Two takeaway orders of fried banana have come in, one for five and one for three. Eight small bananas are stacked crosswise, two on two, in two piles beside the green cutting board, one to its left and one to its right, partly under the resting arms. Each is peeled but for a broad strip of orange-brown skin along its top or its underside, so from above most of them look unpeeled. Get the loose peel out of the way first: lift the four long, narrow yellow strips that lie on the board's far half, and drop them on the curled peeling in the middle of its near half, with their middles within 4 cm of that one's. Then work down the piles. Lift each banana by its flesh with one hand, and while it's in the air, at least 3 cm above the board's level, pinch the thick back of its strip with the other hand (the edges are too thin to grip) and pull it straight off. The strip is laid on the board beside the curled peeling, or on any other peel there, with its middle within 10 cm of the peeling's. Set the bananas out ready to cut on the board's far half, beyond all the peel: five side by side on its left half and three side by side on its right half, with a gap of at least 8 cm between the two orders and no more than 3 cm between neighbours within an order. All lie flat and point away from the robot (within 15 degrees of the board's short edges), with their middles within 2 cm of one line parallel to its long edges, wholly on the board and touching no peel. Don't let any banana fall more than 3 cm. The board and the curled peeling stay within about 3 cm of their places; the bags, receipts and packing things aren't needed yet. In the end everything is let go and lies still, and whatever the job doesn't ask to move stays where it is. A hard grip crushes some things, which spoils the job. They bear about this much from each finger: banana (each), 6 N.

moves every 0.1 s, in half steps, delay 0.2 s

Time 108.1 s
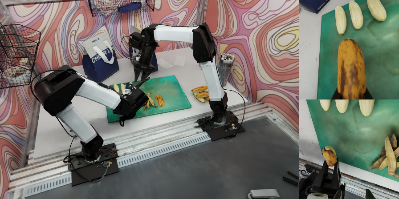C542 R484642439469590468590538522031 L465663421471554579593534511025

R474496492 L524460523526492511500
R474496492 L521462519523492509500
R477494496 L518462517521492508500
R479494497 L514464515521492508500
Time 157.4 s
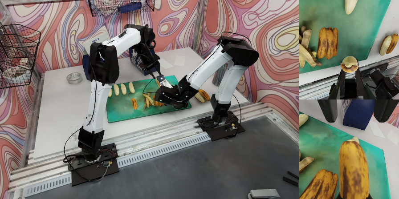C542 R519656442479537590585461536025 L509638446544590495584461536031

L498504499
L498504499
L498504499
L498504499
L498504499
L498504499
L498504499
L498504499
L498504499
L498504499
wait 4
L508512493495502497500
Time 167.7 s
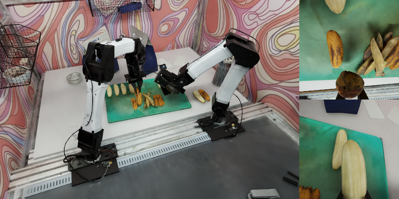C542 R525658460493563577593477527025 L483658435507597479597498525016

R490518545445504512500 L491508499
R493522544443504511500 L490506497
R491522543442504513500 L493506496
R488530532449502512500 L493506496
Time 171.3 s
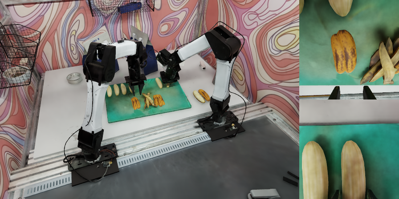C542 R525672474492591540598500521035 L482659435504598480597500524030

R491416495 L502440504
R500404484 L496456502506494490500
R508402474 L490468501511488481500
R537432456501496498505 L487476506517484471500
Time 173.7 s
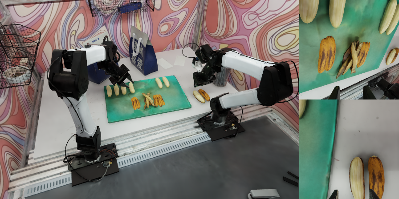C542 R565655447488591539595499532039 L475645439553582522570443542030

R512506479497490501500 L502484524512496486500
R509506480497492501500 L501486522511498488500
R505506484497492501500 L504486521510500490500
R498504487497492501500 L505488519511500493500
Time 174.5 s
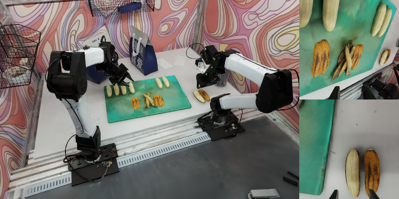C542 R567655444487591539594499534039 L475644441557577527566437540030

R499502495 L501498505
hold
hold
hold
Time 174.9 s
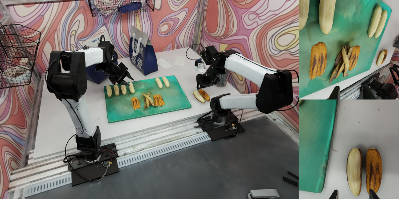C542 R567655444486592538593500536039 L475643441558576528565436540030

hold
R503518499510502503500 L495496504505496491500
R505536499519502507500 L491490508513490482500
R505554499523502509500 L485486510519484472500
R503548506525502510500 L486482508521482468500
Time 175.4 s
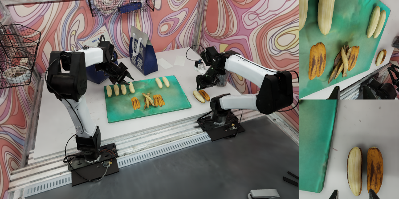C542 R567659442485591538593500536039 L474643442560574530563433540030

R500532516519502507500 L495476513521488471500
R497524517513502505500 L496472519523488472500
R493516519511500504500 L496472519523488472500
R493516517510500503500 L495476513522488474500
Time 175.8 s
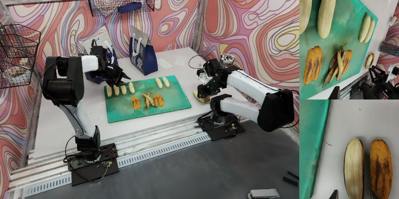C542 R569668440483588545594500535039 L472642443566563541549422539030

R494510515510500503500 L497476512519492479500
R494506515510500503500 L497474512517494482500
R495504513510500503500 L497476512516494484500
R495508513508500502500 L495480509516492484500
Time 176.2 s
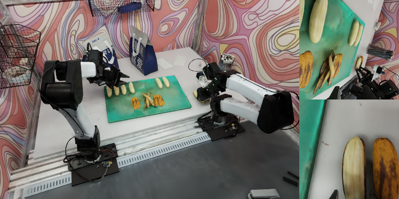C542 R568671441483587546594500535039 L471640444570552549538415536030

R496508511508500502500 L494484506516492484500
R496508511506500501500 L494482506516492484500
R496504511508500502500 L496480507515494486500
R495498513508500502500 L499482506512496491500
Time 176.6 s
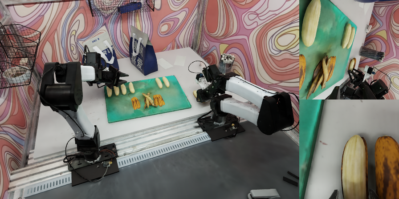C542 R569674440483587547594500535039 L470640445571545554530411534030

R496494514508502502500 L500484504510498494500
R495492513506500501500 L499488502508500498500
R496492511 L498492499505500499500
R497494510 L499496497
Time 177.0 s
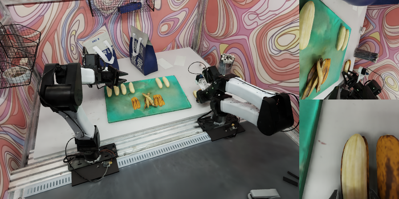C542 R568675441482586547594500535039 L470638446572540557526409531030

R498494508 L499496497
R499496506
R498498503
hold
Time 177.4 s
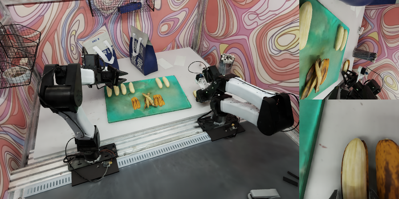C542 R568674442482585549594500535039 L469637446572539558526408530030

hold
hold
hold
R502500501500502500490
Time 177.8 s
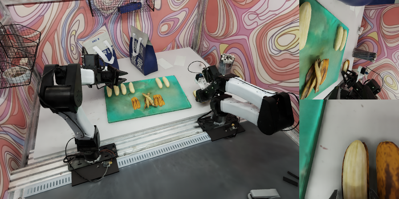C542 R568674442481585549593500536039 L469637446572538558526408529030

R500498500500502500490
R500498500500502500493
hold
hold
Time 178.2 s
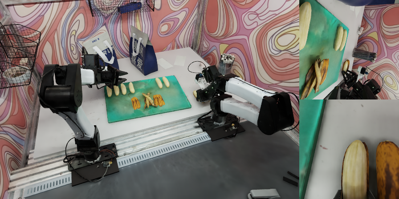C542 R568674442482585549593500536029 L469637446572538558526408529030

hold
R502498501499500502494
R502498501500500500494
hold
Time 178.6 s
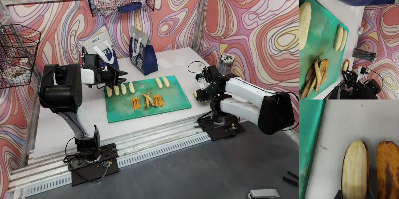C542 R568674442482585549594500535026 L469637446572538558526408529030

hold
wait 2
R497472505
R496444511
R471430518497500512500
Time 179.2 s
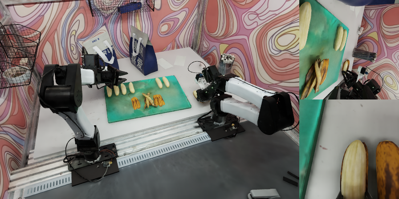C542 R568674442482586549594500535025 L469637446572538558526408529030

R449432521493502524500
R449458512490504525500
R433468508487506534500
R421466512488508544500
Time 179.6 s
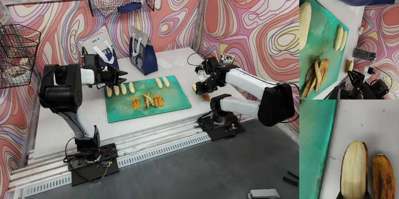C542 R563664445477586545594507535025 L469637446572538558526408529030

R429468515491508539500
R422460520493510544500
R413454519493510549500
R425458519494508543500
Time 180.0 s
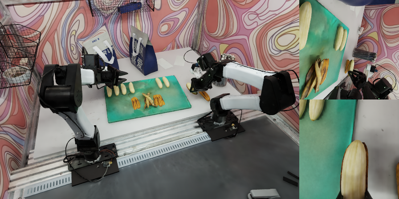C542 R553661446465585540592524531025 L469637446572539558526408530030

R419454520492508546500
R412450521491510548500
R421454517494506543500
R416450518494508547500
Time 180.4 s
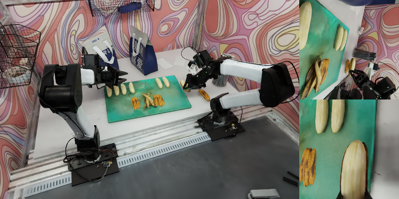C542 R544658447453581536588540525025 L469637446572539558526408530030

R412448521492510551500
R423450518493508544500
R416444521494506547500
R411438522492508551500
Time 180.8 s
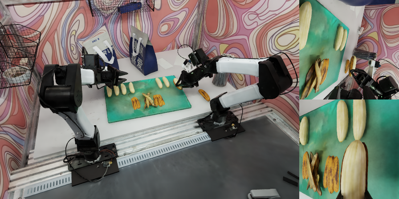C542 R533655449441574532580557518025 L469637446572539558526408530030

R422442520495506545500
R417440519494506547500
R412434521493506552500
R423440518495504545500
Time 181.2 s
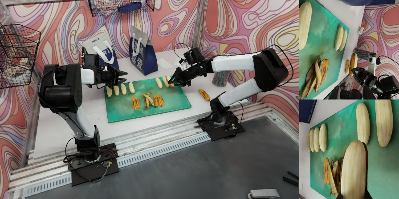C542 R523651451430565531570571511025 L469637446572539558526408530030

R417434519494506550500 L496498502505496491500
R412428521494508554500 L493494505511492485500
R421434517496504546500 L492490507512492484500
R419432516494506550500 L494474515517490478500
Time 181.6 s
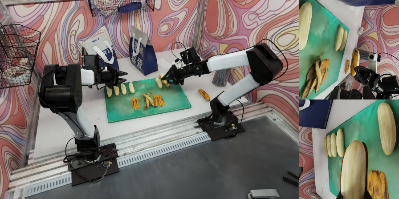C542 R513648453422555530559581504025 L469639445572537559524407530030

R415424520494508554500 L492462521524486470500
R427428515495506548500 L496466519520488473500
R429426519497506549500 L499466522521488471500
R432420521499508550500 L501462526521488471500
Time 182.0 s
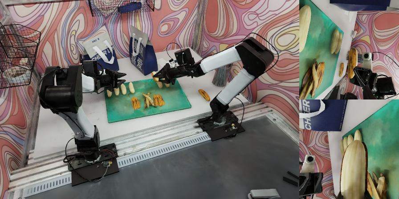C542 R502645454414543528543590496025 L467638446571525566511404524030

R432422518498506547500 L502466524520486473500
R448432514500506539500 L502470520516488479500
R459432515502506536500 L506468522516490484500
R464436514503506534500 L513474521512492486500
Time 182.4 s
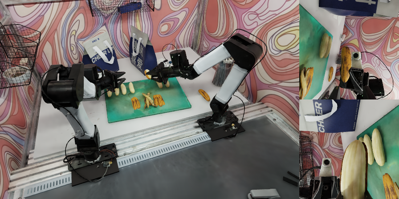C542 R494642456410532528531595491025 L467636448569514571500402518030

R464444510502506529500 L517484519509494489500
R468450507503504527500 L516490516505494491500
R473450507502504524500 L513492514505494491500
R476454509502504524500 L513494514502494492500
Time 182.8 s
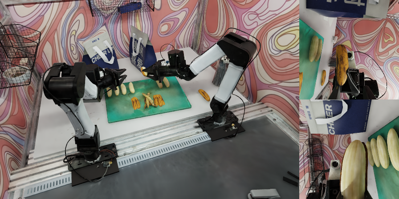C542 R489639457408524529522597488025 L469633450569507572496401513030

R477456508503504523500 L513498514502494492500
R476456505503504523500 L513498514502496492500
R482460503505504519500 L509498512501496494500
R487460502504502516500 L506498510501496494500
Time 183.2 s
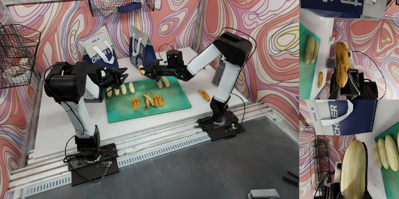C542 R486637458407519530516598486025 L471633451568504573494401512030

R492464502505502515500 L505494507500496496500
R492466502506502513500 L505496507
R495470501505502512500 L505498507
R495472501506502510500 L504498505
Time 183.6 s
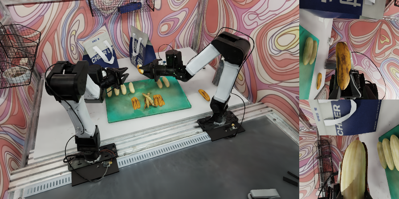C542 R485636458406517531513598486025 L471632451567504574493401511030

R495476501504500509500 L503498506
R496482500503500506500 L501498505
R497490501 L500500504
L501496503
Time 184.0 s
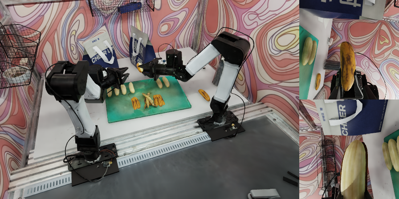C542 R485632459406512532509599488025 L471633452566504575492401512030

L502496501
L502496501
hold
hold
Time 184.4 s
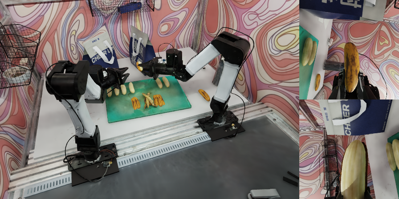C542 R484632459406512532508599488025 L471632452566503575492401512030

hold
L507498511
L516498521
L527500534498502499500
L529502538496500500500
L520502530
L516506525495498501500
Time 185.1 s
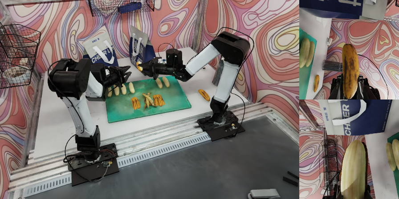C542 R484632459406512532508599489025 L475632456568503574492401511030

L514512524493498500500
L517516523490498501500
L514516520490498501500
L513514514491498499500
